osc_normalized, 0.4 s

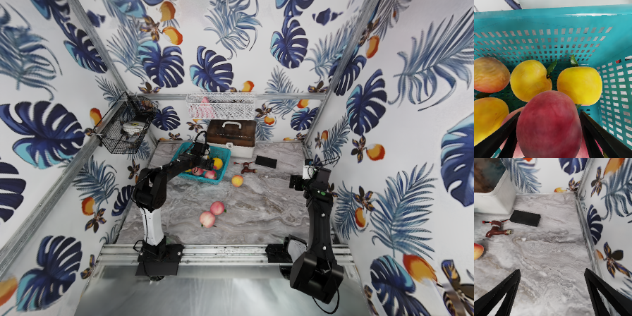R 299 -379 206, 75 -5 -66, -7 -100 -1, 93. L 483 139 84, 53 -10 -84, -24 -97 -4, 84. Camera -126 -63 895, 63 1 -78, 0 -100 0

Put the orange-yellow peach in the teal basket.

[0.000, 0.000, 0.000, 0.000, 0.000, 0.000, -1.00, -0.219, -0.173, 0.443, -0.012, -0.086, 0.207, -0.81]
